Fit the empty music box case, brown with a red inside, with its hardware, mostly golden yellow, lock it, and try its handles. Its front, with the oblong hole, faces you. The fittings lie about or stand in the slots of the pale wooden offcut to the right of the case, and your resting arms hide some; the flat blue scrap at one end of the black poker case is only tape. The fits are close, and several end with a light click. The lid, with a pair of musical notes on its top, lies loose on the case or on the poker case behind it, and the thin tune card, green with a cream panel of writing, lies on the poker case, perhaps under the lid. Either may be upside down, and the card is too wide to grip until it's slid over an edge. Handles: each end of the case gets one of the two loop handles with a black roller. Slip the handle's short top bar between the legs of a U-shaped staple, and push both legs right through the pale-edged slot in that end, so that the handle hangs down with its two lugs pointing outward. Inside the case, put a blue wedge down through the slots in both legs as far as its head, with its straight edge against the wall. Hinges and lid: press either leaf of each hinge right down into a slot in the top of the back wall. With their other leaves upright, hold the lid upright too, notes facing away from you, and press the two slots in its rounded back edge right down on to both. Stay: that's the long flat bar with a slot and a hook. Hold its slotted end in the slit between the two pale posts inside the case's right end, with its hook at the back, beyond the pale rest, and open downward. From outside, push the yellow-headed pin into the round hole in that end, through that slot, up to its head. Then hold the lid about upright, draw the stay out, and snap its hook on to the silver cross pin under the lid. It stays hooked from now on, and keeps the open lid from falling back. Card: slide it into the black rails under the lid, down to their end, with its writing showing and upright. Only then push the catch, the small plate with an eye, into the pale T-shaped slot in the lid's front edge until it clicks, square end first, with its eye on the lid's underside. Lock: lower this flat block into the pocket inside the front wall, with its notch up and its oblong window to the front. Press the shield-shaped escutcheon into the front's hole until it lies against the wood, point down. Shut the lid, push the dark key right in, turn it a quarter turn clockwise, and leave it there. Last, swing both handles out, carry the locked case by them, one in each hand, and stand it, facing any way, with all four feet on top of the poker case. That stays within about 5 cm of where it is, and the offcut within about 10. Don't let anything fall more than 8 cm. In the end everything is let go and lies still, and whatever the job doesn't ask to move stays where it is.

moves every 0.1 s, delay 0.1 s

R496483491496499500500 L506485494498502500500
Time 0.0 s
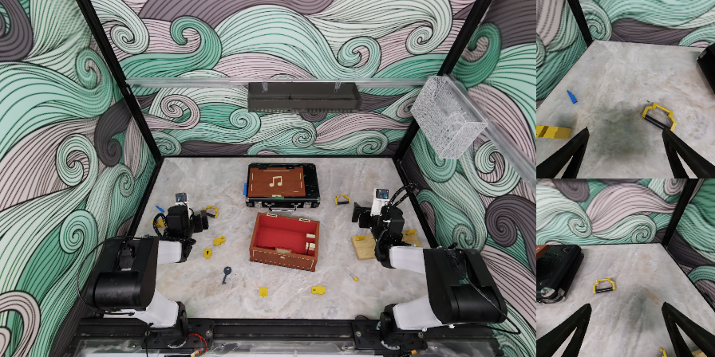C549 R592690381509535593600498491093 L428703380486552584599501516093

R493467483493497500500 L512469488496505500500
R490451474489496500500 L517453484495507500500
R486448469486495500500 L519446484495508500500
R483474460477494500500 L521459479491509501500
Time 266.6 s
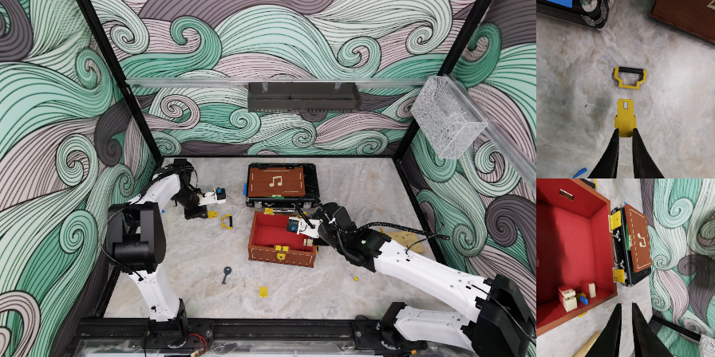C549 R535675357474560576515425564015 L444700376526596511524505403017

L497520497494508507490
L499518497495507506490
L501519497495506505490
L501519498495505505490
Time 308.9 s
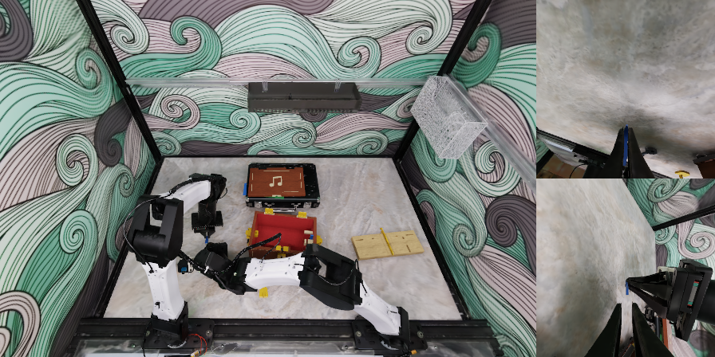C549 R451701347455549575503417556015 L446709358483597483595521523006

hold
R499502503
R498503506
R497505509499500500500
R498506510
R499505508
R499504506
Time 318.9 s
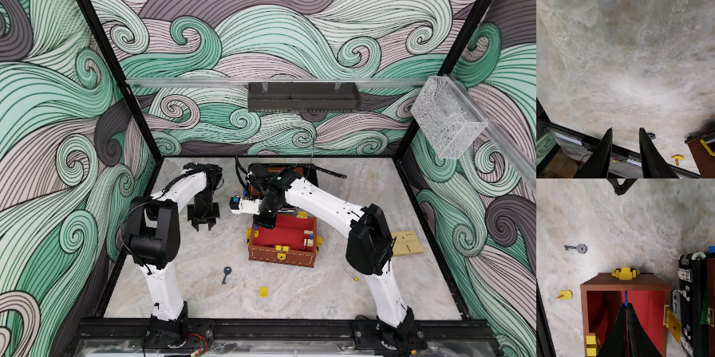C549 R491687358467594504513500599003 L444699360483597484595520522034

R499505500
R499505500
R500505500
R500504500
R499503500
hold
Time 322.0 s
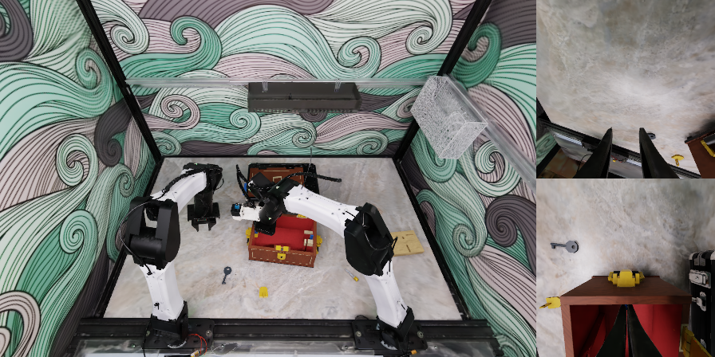C549 R491696358466594505513500599003 L444699360483597484595520522034

R501502502
R501502501
R501502501
R501502501
R500502501
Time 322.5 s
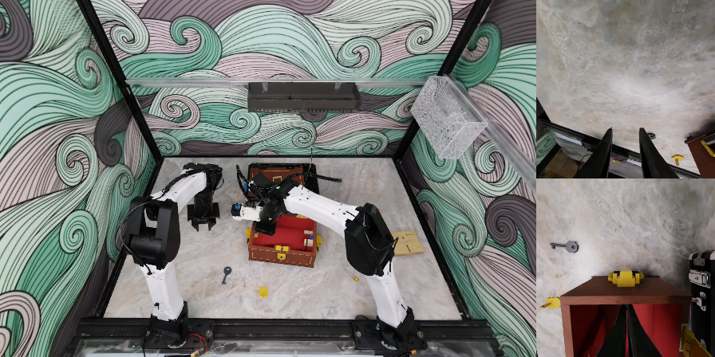C549 R491696358466594505513499599003 L444699360483597484595520522034

R500502500
R500502500
R500502500
hold
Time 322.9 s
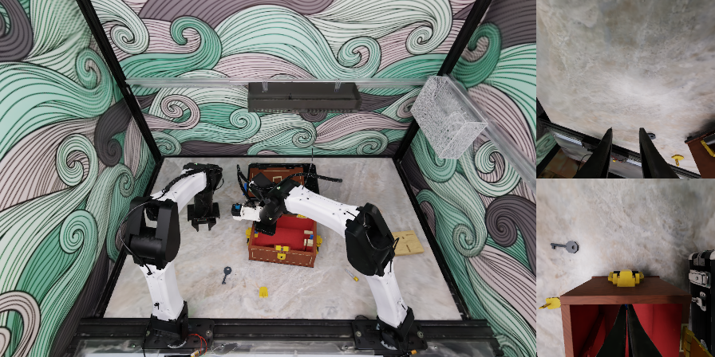C549 R491696358465594505513499599003 L444699360483597484595520522034

R499502500
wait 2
R500501500500500500514
R500499500500500500514
R500499500500500500510
R501496500
R502485499
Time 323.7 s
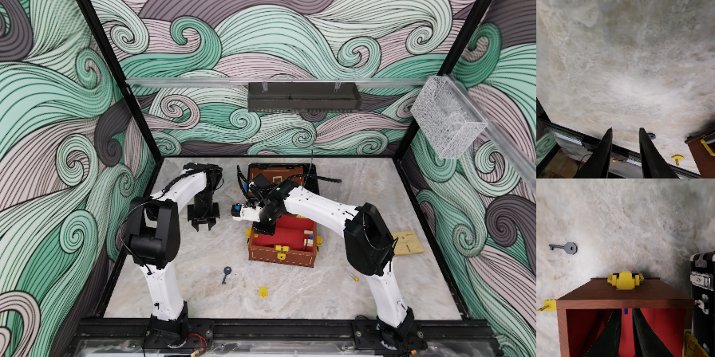C549 R491697358465593505513500599016 L444699360483597484595520522034

R502475499
R503465499
R503459499
R513456494500508501500
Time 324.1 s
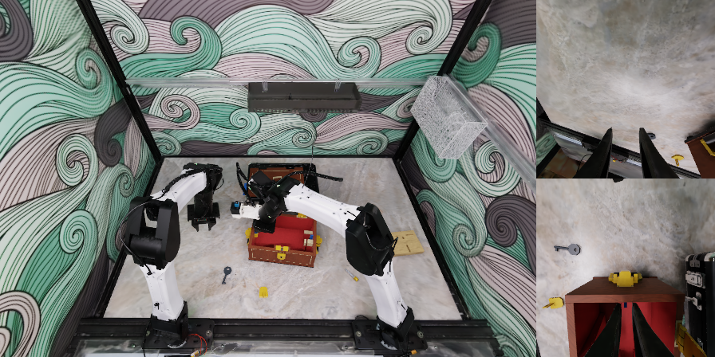C549 R490693358464593506513499599016 L444699360483597484595520522034

R526457488500516502500
R541464480499519501507
R547462481502519503507
R546465486505518505500
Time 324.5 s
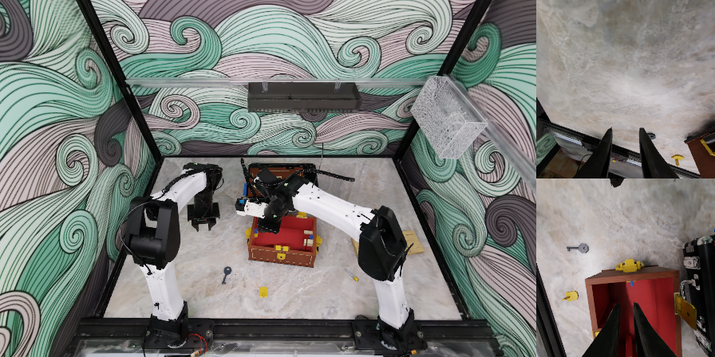C549 R497687354465593506525503597020 L444699360483597484595520522034

R532473495506514504500
R531480496506512503500
R532485495506511503500
R543488489505512502500
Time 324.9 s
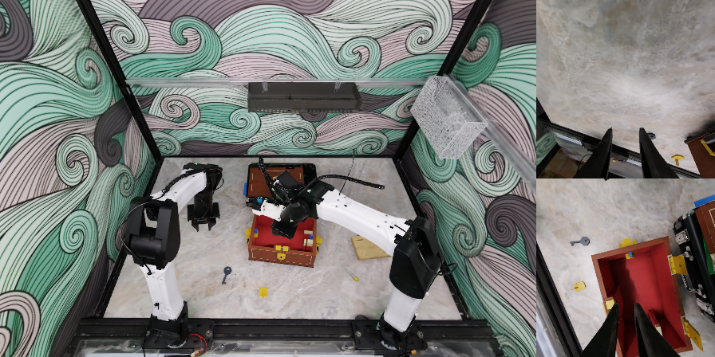C549 R508683349463592512537503593022 L444699360483597484595520522034

R533483494506510502500
R530482495507509503505
R532487494506509503505
R542493488505511502500
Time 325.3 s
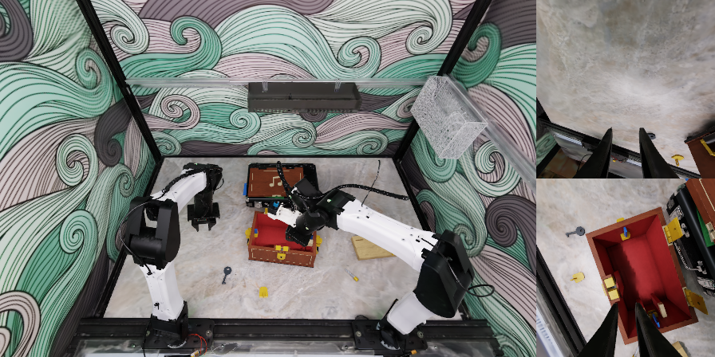C549 R518683345463591517545502589025 L444699360483597484595520522034

R533489493505509502500
R531488493506508502500
R532492493506508502500
R542498488505510501500
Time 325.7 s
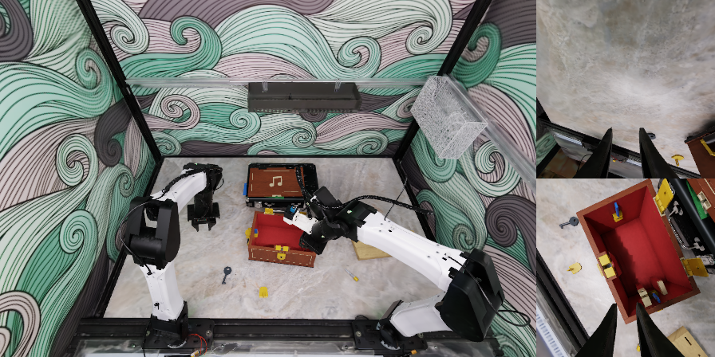C549 R529684340462590521553502585026 L444699360483597484595520522034

R532494492505508501500
R531494493506508501500
R533498492506508501500
R542504487505510500500
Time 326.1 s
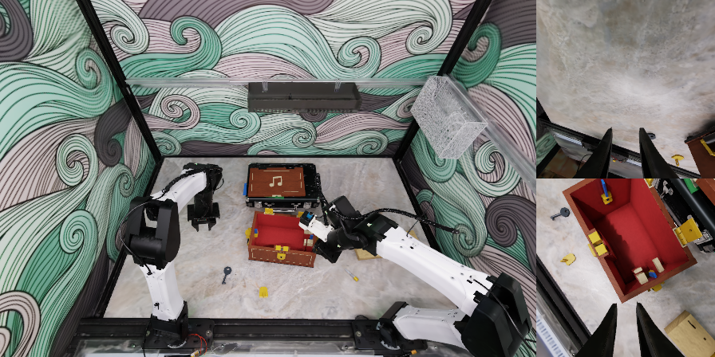C549 R539686336463589525559502581026 L444699360483597484595520522034

R531498491505507500500
R529498491505507500505
R533503489504507500505
R541509485503509500500
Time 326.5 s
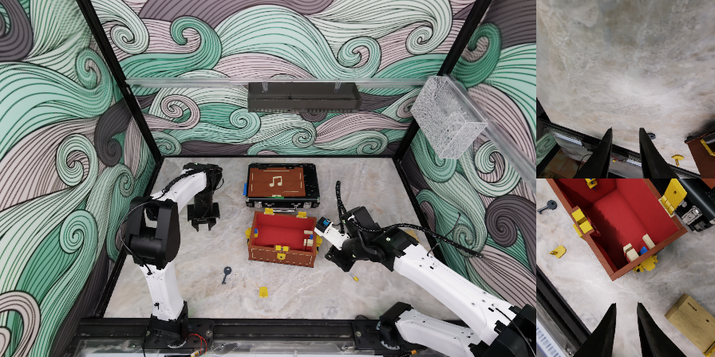C549 R549689333464588531567501575030 L444699360483597484595520522034

R530504488503506500500
R527506487503505499500
R530511485502505499500
R537517482502508499500
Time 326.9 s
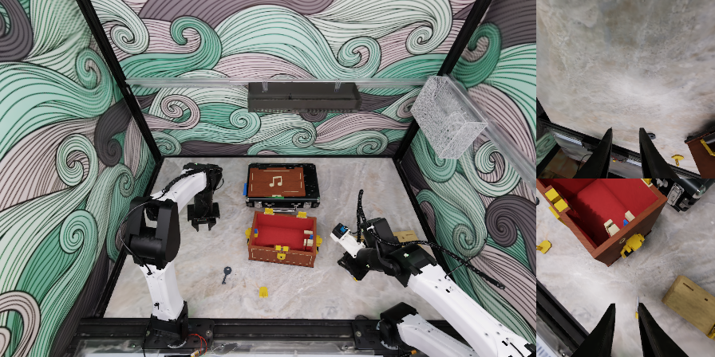C549 R559693330466586537574501567031 L444699360483597484595520522034

R528509485502505499500
R520510486502504500500
R517513488502503500500
R518517487502505500500
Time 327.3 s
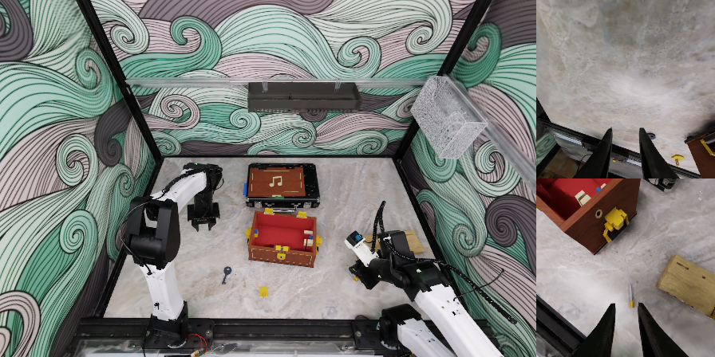C549 R568698326469585543581501559031 L444699360483597484595520522034

R515511490503504499500
R509508493503502499500
R505507495
R504507496502501499500
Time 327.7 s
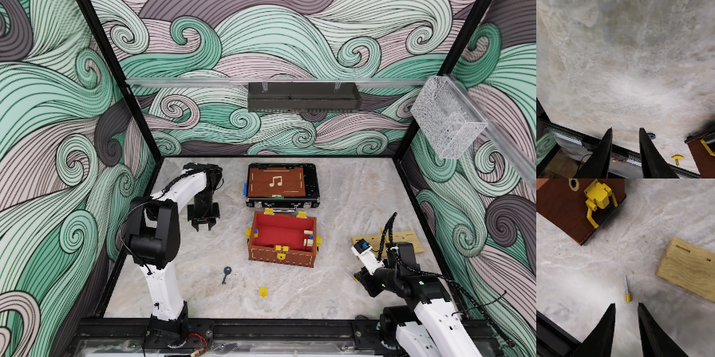C549 R573704324471584545585501553031 L444699360483597484595520522034

R503504499503501499500
R503502502504501499500
R503501503504502499500
R504501503504502499500
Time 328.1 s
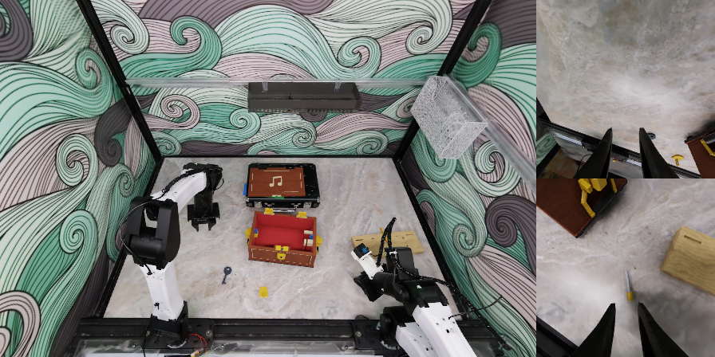C549 R573708322471585544585502552031 L444699360483597484595520522034

R504499503504502499500
R504497503504502499500
R503494503503501499500
R503494503503501499500
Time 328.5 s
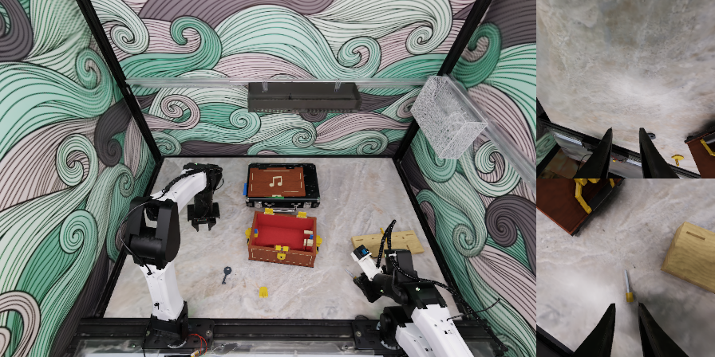C549 R573710322471584545586502551031 L444699360483597484595520522034

R502494503503501499500
R502494502503501499500
R502494502
R502495501
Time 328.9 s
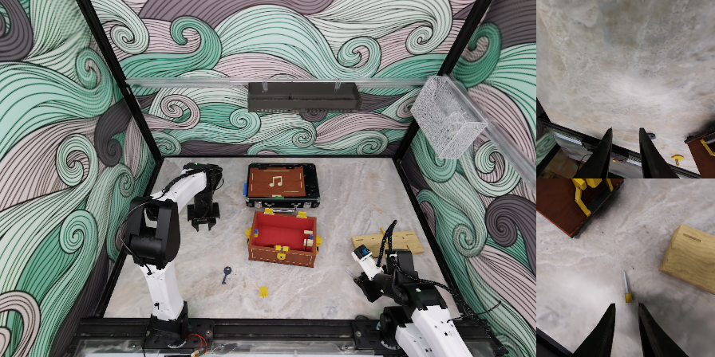C549 R573709323471583547586501551031 L444699360483597484595520522034

R502497500
R502498500
R501497500
R501497500
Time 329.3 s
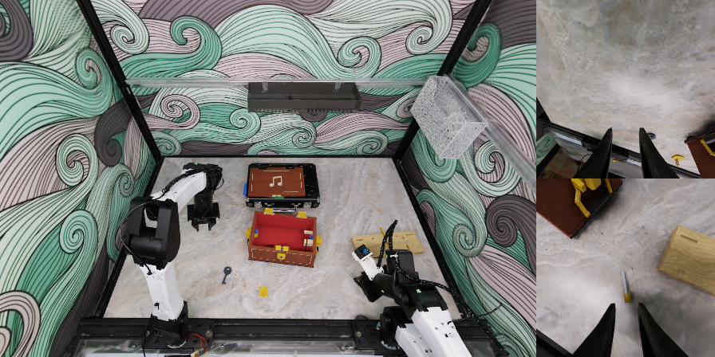C549 R574709323472583548586500550031 L444699360483597484595520522034

R500497500
R500499500
hold
hold
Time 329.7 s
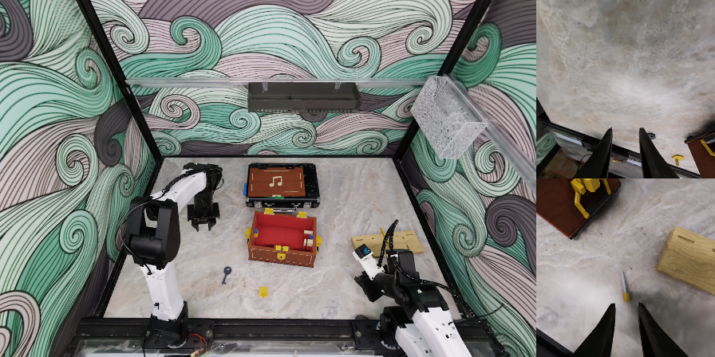C549 R574708323473583548587499550031 L444699360483597484595520522034

R500506501500494500500
R500511501500490500500
R499514501500487500500
R495515501501486500500
R493515500502487501500
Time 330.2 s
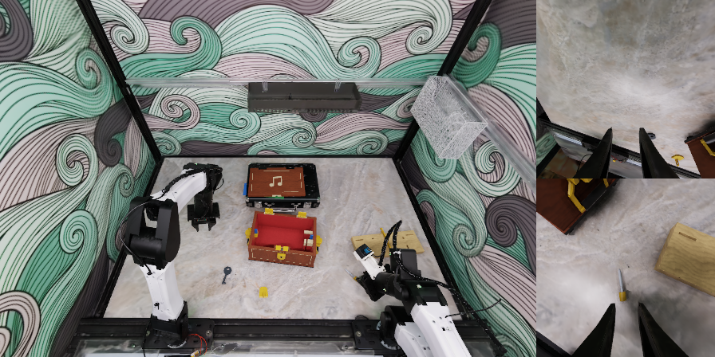C549 R576710323472584546585500553031 L444699360483597484595520522034

R493514500502489501500
R495514500502492501500
R495514499501494501500
R496513499501496501500
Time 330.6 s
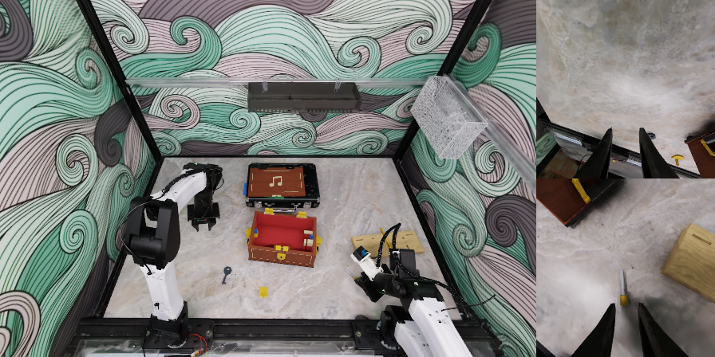C549 R575713323469584544581499559031 L444699360483597484595520522034

R496510499501497501500
R496507499501497501500
R496506498500497502500
R497507497500497502500
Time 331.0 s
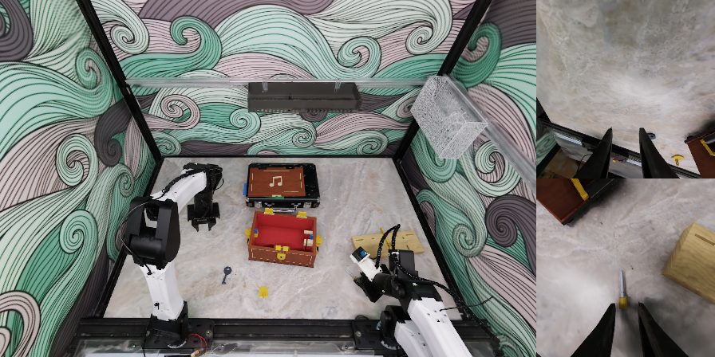C549 R575714324469584545581498559031 L444699360483597484595520522034

R496507496499497502500
R496506497499497501500
R497503498
hold
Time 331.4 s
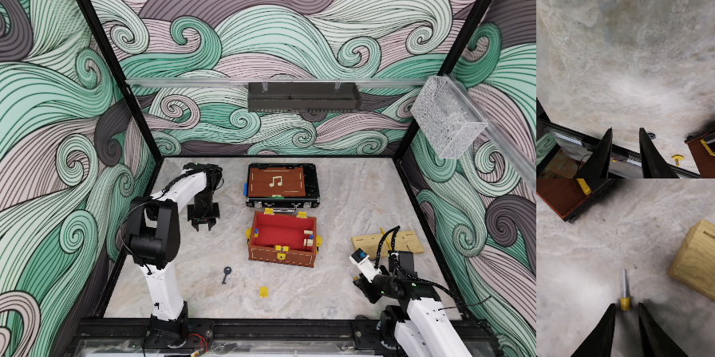C549 R574716323467584544580499561031 L444699360483597484595520522034

hold
hold
R500500500500500500469
R500500500500500500469
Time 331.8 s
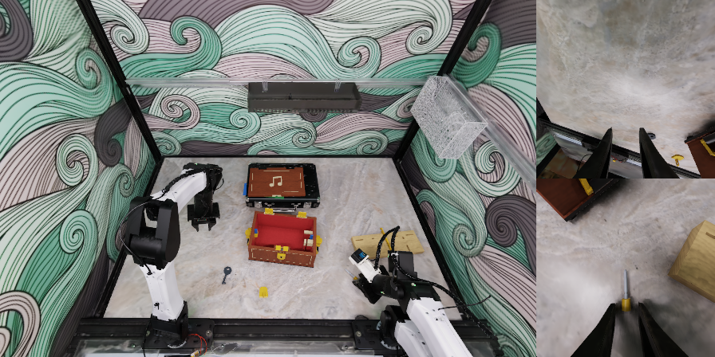C549 R574716323467583544579499561021 L444699360483597484595520522034

R500500500500500500488
R500500500500500500491
R500500500500500500491
R500500500500500500491
R500495500
R500490499
R500485499
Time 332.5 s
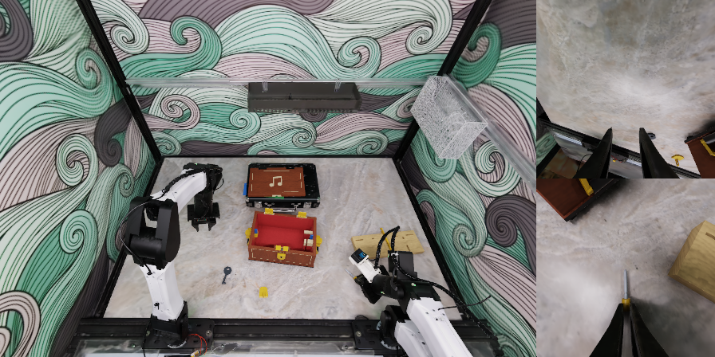C549 R574716323467583544579499561010 L444699360483597484595520522034

R500481500
R500483501
R500489500
R500493499
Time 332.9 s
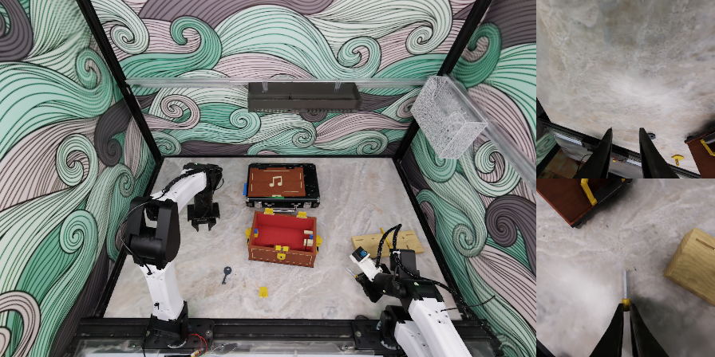C549 R574713323467583544579499562010 L444699360483597484595520522034

R500494500
R500493501
R500493502
R500493502
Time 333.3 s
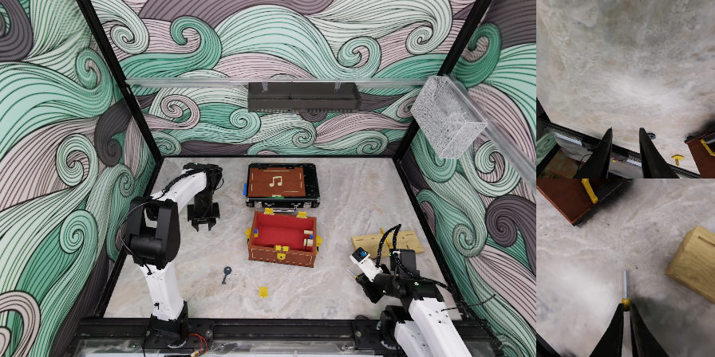C549 R574712323466584543579500562010 L444699360483597484595520522034

R500496501
hold
hold
hold
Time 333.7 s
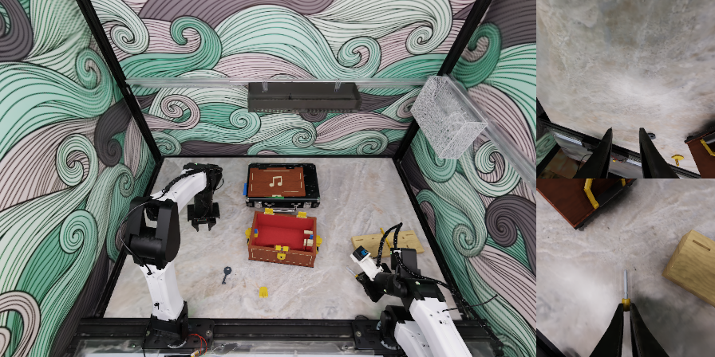C549 R574711323467583544579499562010 L444699360483597484595520522034

R494494508500492500491
R488489515499484500491
R483484522500477500491
R481483527502474501491
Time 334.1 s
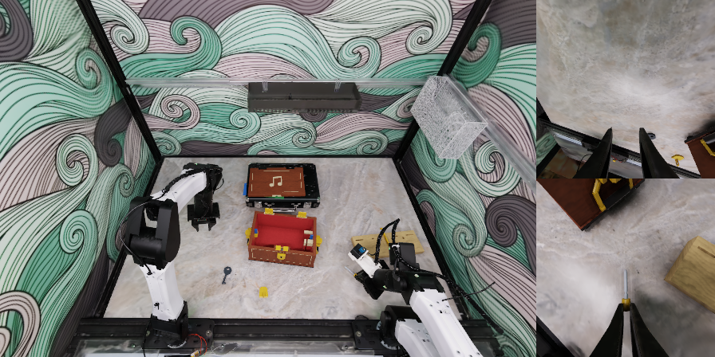C549 R572710324463585537574502568010 L444699360483597484595520522034

R480481528505472502491
R479481527506471503491
R478482525506471504491
R478483522506471504491
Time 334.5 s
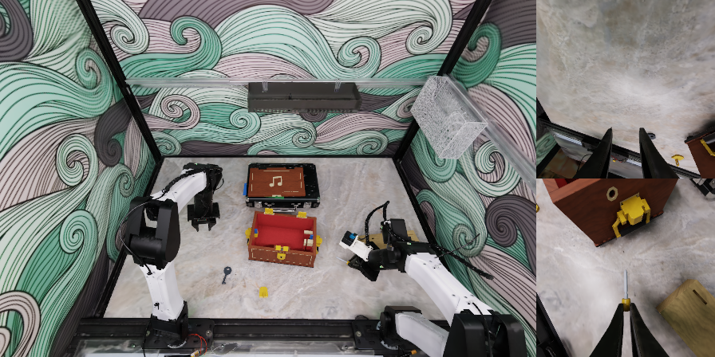C549 R567704333453585526553504585010 L444699360483597484595520522034

R479484518505473505491
R481487513503476505491
R484490508501479505491
R489496499499485504491
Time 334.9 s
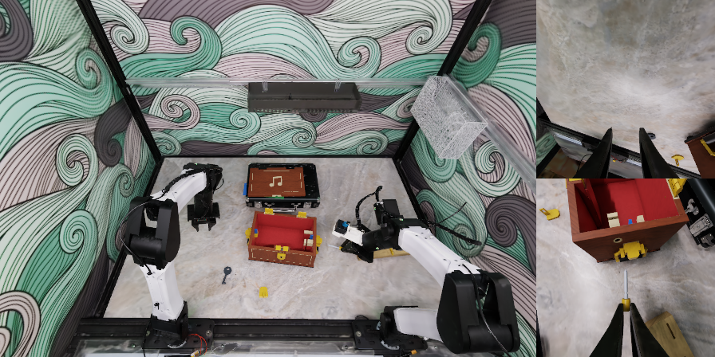C549 R561698343445581519530498595010 L444699360483597484595520522034

R489498497498489503491
R489499495497491503491
R489499497497492502491
R490499499498493502491
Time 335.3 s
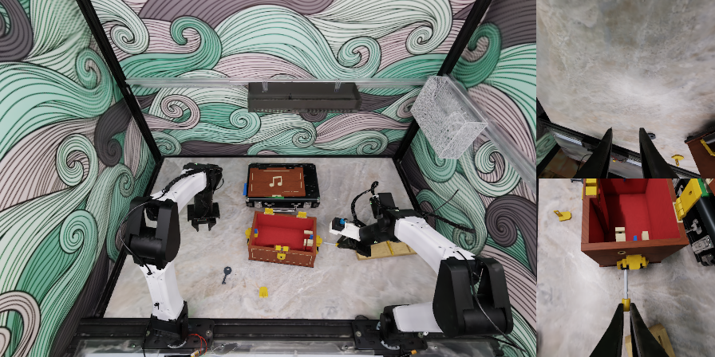C549 R558696344441580514519498598010 L444699360483597484595520522034

R493501497497495502491
R493502495497497502491
R492503495496498502491
R490503495496498501491
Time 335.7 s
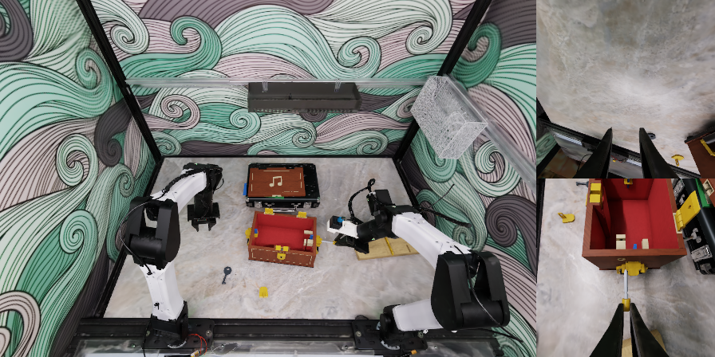C549 R556695345440579512515497599010 L444699360483597484595520522034

R492503496497499501491
R495504497497501501491
R498504498497502501491
R499504497497502501491
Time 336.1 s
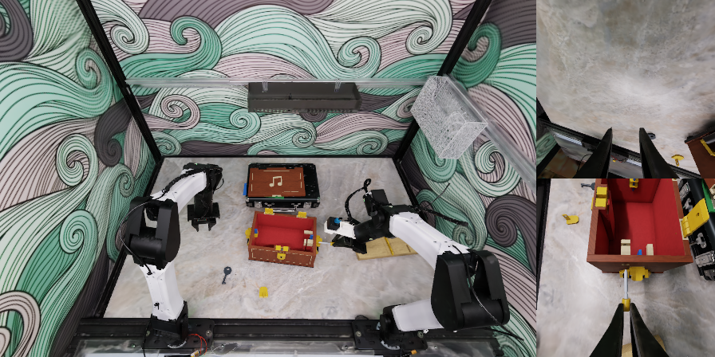C549 R554695345439579510513497599010 L444699360483597484595520522034

R499504497497501501491
R499504496497501501491
R499504496497501501491
R499504496497501501491
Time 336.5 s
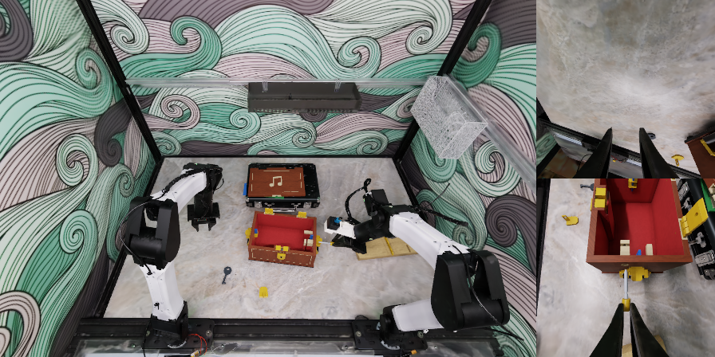C549 R554695345439579510513498599010 L444699360483597484595520522034

R499504496
R500504497
R500502499
hold
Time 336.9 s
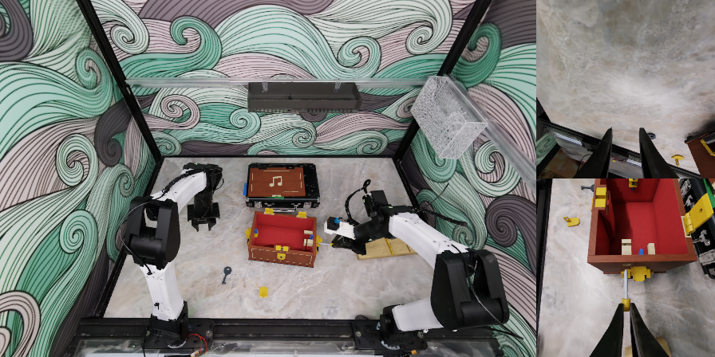C549 R554696344439578509514500599010 L444699360483597484595520522034

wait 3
R501501501
R502502502
R499502502
R495501502
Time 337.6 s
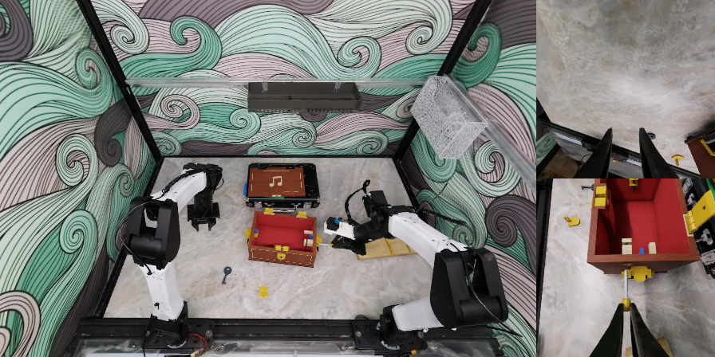C549 R554697344439579508514501599010 L444699360483597484595520522034

R496499502
R497500502
hold
hold
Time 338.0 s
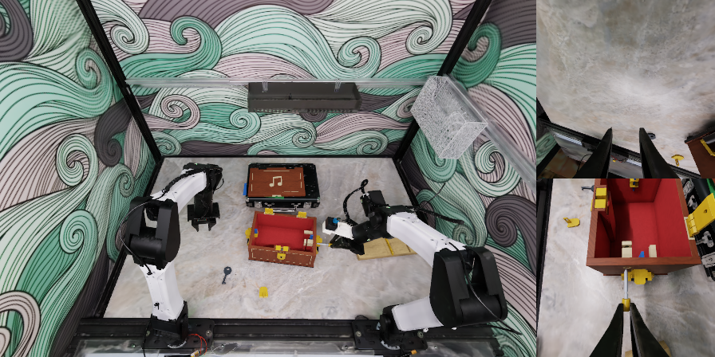C549 R553697344438578508514501599010 L444699360483597484595520522034

hold
hold
R499500501
R497500501
R496500501
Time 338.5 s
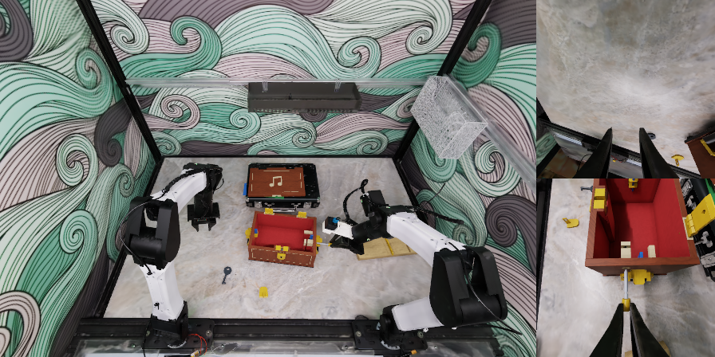C549 R552697344438578508514501599010 L444699360483597484595520522034

R495500501
R495500502
R493500502
R493500502
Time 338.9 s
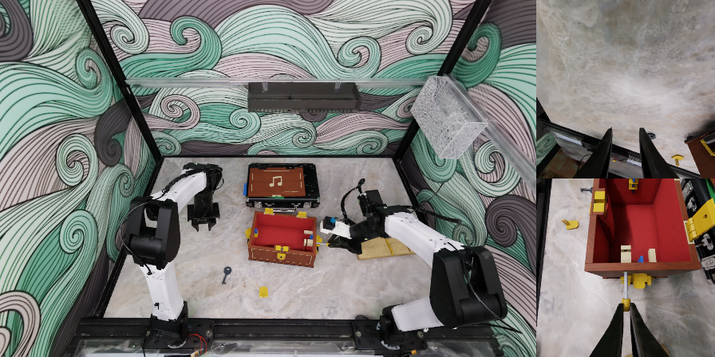C549 R551697345438578508514501599010 L444699360483597484595520522034

R495500501
R498499501
hold
hold
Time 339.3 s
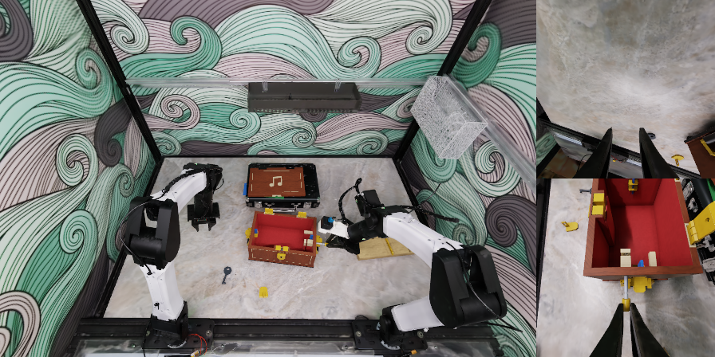C549 R550697345439578508515501599010 L444699360483597484595520522034

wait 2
R496499501
R494499501
R493499501
R493499501500500499490
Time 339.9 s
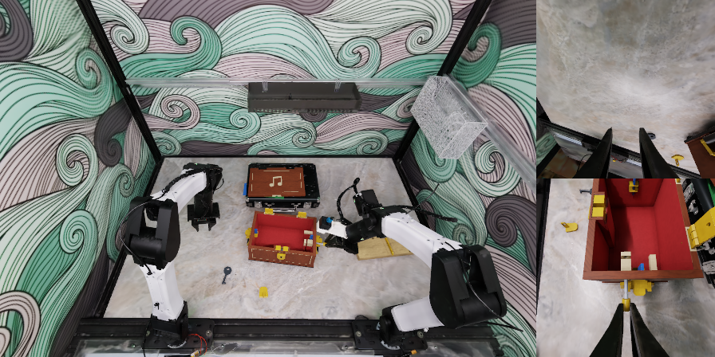C549 R548697345439579508514500599010 L444699360483597484595520522034

R493499501
R493499501
R496499502
R498499502
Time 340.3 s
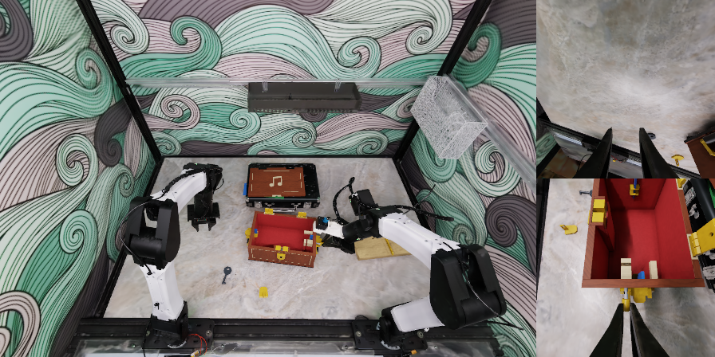C549 R546697345439579509513499599010 L444699360483597484595520522034

R500499501
hold
hold
R501499501500500499516
R501499501500500499517
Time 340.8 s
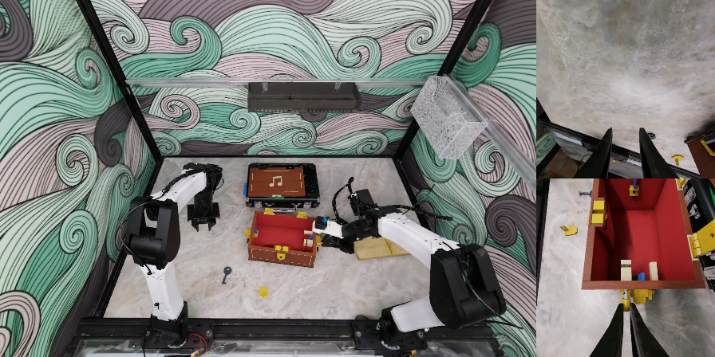C549 R545697345439579509514500599011 L444699360483597484595520522034

R506493501500501499514 L504496500505506501500
R512487501 L508492499511512502500
R516482500 L513488497516517502493
R519479498 L518480499521520502493
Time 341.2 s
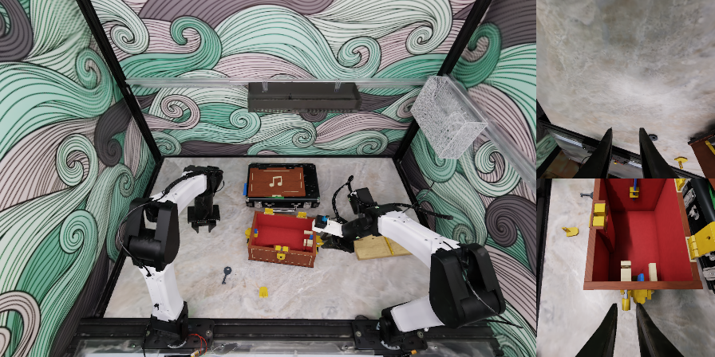C549 R546695346439579508514501599026 L445700358482597486596520519033

R524485500499506497500 L524477502523520501492
R529493503495512494500 L527479501524520500495
R534501505492517492500 L533482498523519500493
R536504507490520490500 L537482495523518499495
